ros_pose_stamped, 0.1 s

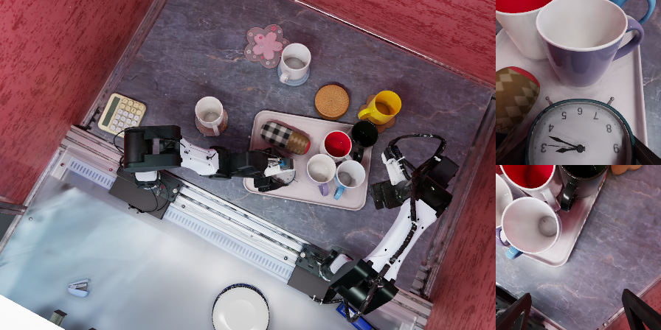R 256 -330 182, 19 17 -97, 68 -74 0, 94. L 195 -53 47, 37 -69 -61, -88 -48 0, 80. Camera -53 -59 1299, 17 9 -98, 44 -90 0
right_pose: {position: {x: 0.2565, y: -0.3298, z: 0.1817}, orientation: {x: -0.924, y: -0.360, z: -0.119, w: 0.046}}
right_gripper: {position: 0.0943}
left_pose: {position: {x: 0.1949, y: -0.0526, z: 0.0474}, orientation: {x: 0.773, y: -0.459, z: 0.376, w: 0.226}}
left_gripper: {position: 0.0802}

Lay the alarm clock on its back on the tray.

right_pose: {position: {x: 0.2563, y: -0.3296, z: 0.1816}, orientation: {x: -0.924, y: -0.360, z: -0.119, w: 0.046}}
right_gripper: {position: 0.0954}
left_pose: {position: {x: 0.1949, y: -0.0525, z: 0.0474}, orientation: {x: 0.773, y: -0.458, z: 0.376, w: 0.227}}
left_gripper: {position: 0.0753}
